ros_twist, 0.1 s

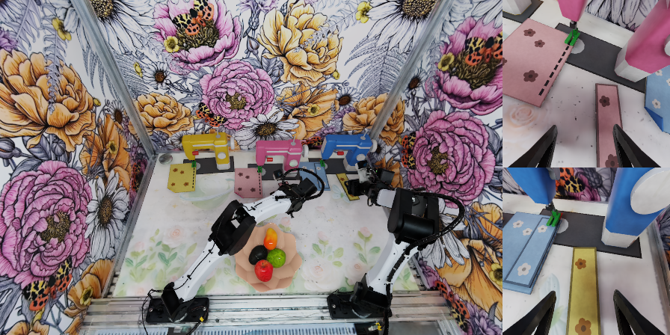R 488 -419 60, 78 13 -61, 16 -99 0, 68. L 434 -78 63, 72 13 -68, 33 -93 16, 67. Camera -136 68 912, 64 -2 -76, -2 -100 0

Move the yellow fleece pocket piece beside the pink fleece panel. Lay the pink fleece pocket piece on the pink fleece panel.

right_twist: {linear: {x: 0.011, y: 0.000, z: 0.014}, angular: {x: 0.00, y: -0.07, z: 0.04}}
right_gripper: {position: 0.067}
left_twist: {linear: {x: -0.009, y: -0.066, z: -0.010}, angular: {x: 0.18, y: -0.10, z: -0.18}}
left_gripper: {position: 0.068}
